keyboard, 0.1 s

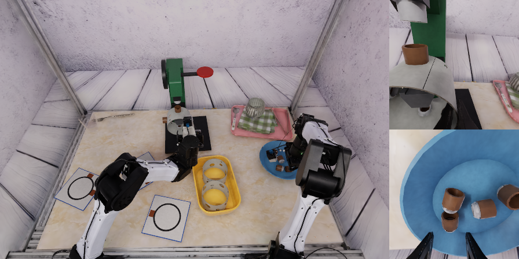R 390 815 501, 2 100 0, 3 0 100, 39. L -30 701 630, 1 1 100, 100 -6 0, 4. Camera 875, -1 76 65, 100 2 0

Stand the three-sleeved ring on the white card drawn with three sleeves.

L> f4 s16 k1 j1 x4
